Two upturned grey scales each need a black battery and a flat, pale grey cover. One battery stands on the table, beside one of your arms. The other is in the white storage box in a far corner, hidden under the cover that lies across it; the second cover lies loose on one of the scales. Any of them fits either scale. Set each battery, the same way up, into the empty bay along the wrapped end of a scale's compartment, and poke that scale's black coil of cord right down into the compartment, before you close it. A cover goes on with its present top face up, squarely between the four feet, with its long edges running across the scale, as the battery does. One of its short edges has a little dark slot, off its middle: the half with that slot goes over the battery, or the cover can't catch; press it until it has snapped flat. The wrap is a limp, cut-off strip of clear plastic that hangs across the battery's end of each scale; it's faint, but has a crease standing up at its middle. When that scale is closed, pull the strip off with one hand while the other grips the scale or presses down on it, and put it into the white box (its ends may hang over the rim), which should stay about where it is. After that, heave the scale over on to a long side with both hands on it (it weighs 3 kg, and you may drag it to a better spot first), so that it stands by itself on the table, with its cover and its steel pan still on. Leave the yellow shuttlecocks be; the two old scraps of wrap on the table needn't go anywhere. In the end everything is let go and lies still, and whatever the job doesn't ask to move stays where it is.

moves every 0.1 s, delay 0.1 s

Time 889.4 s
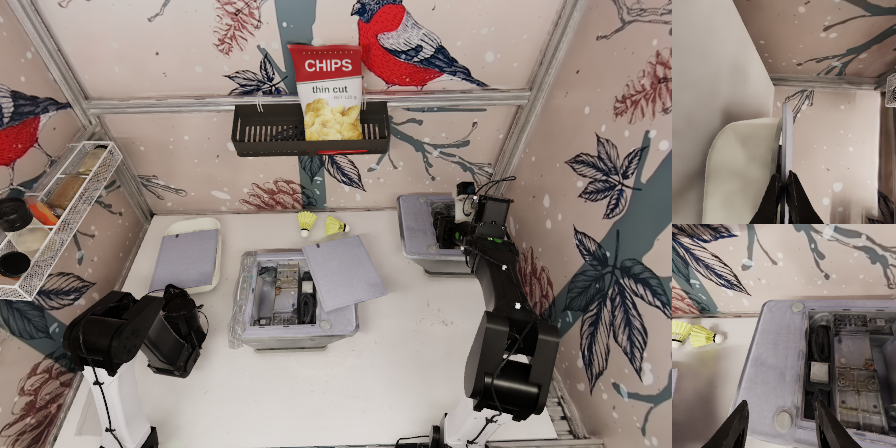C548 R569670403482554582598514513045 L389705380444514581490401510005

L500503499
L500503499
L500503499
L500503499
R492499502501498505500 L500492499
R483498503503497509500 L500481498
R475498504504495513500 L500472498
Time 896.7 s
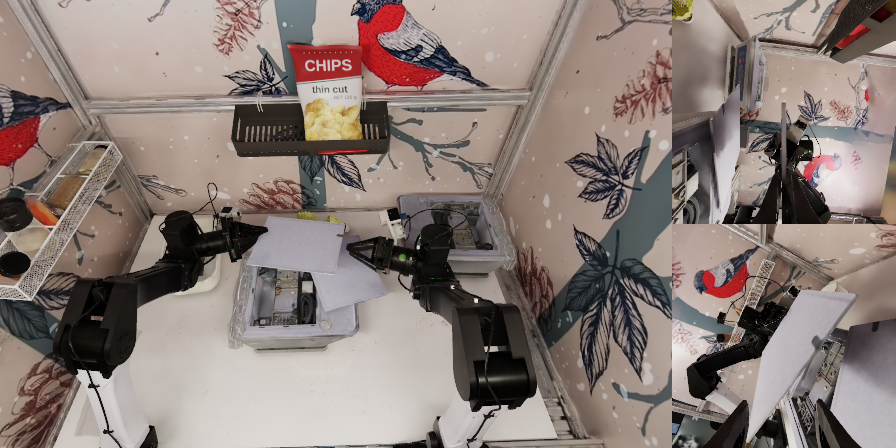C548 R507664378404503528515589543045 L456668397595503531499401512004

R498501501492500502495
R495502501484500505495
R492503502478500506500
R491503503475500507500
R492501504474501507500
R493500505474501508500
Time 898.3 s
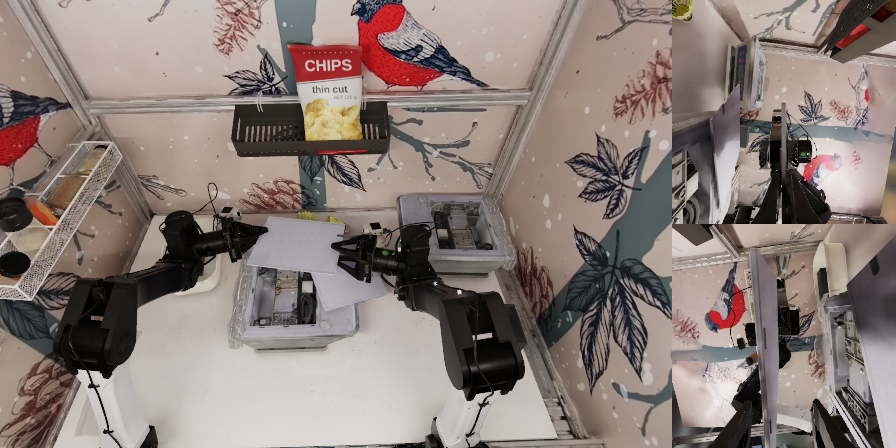C548 R497668379403503526501599489041 L456668397595503531499401512004

R501492506
R501492505
R501492505
R500494504
R501496503
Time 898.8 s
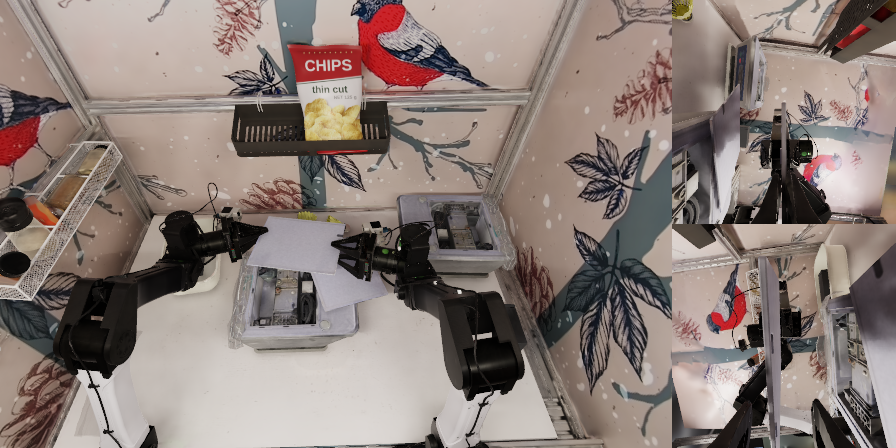C548 R497667379404503527500599490041 L456668397595503531499401512004

R501498502
hold
hold
R501500500500500500460
R501501500500500500460
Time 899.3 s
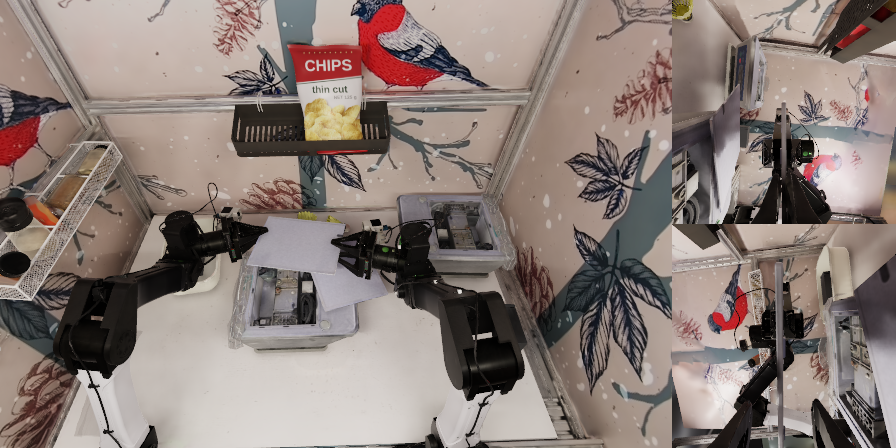C548 R497666380404503527500600491017 L456668397595503531499401512004

R500500500500500500484
hold
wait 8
L500499500500500500540
L500499500500500500540
L500499500500500500540
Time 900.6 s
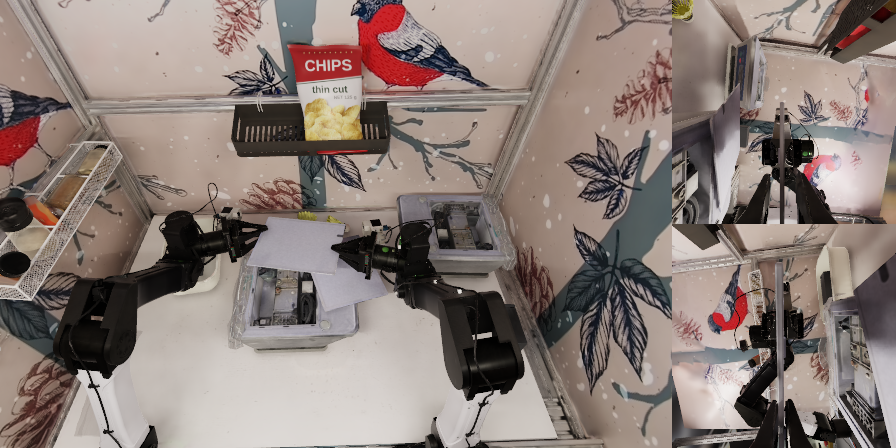C548 R497666380404503527500599490004 L456668397595503531499401512042

L500499500501500500528
R501498500 L500499500501500500521
R501498500 L500499500501500500507
R500498500
R500498499
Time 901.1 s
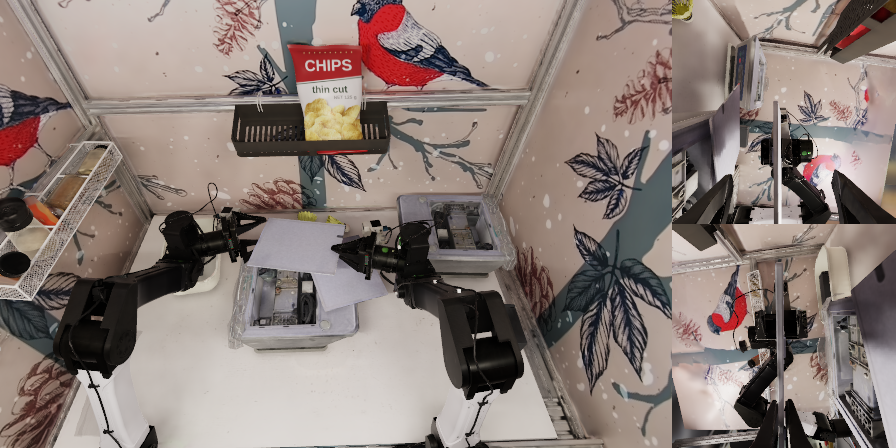C548 R497667380404503527500599490004 L456668397595503531499401512069

R500498499
R500498500 L485500502
R500498499 L471501505
R513499508 L468501508500499501500
R526500516 L466502512501498502500
R534502522501501500497 L473502513502498502500
R529504523499509500497 L479503517504494505500
R516506518497514499497 L480508523506488509500
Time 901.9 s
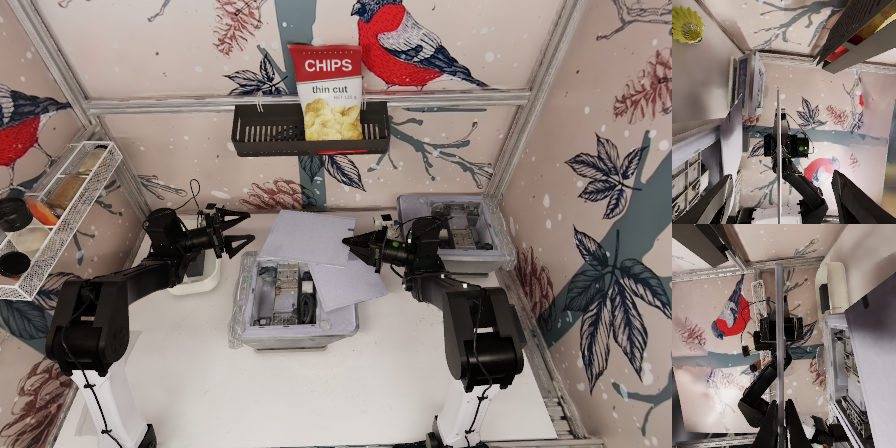C548 R506666386405502531500600491004 L446666400594503535499400509069

R507505519496519499497 L479512528506483512500
R506506521496523499497 L477512532507480515500
R509506522495527498497 L473511532508480518500
R512503523496528498497 L470509531508480520500
R517500522497529498497 L468509528508481522500
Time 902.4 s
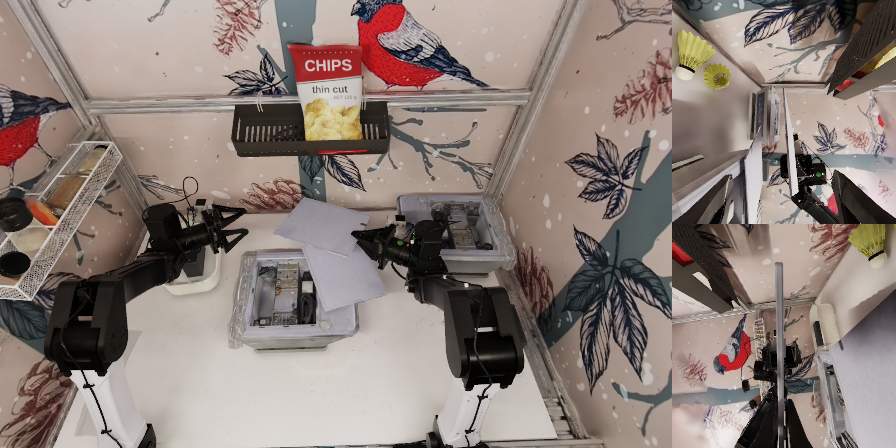C548 R510670395415506553499599488004 L440671409585512552513401503069

R520500521498529498497 L468509524507481523500
R523502518497530498497 L467509520506483525500
R525502516497530498497 L466507517505484526500
R527501513497530498497 L465504513505486527500
R529499512498530498497 L464503510504487528500
